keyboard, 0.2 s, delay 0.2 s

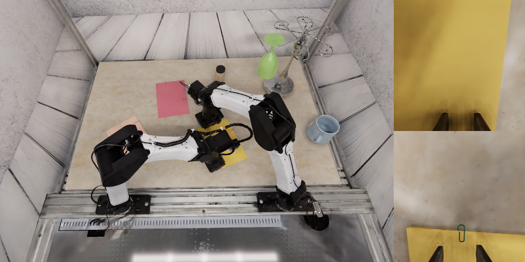R 34 799 453, -1 100 5, 89 -2 46, 33. L 63 810 289, 29 94 15, 44 1 -90, 23. Camera 825, -2 88 47, 100 2 0

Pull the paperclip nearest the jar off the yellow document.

R> f5 L> x1
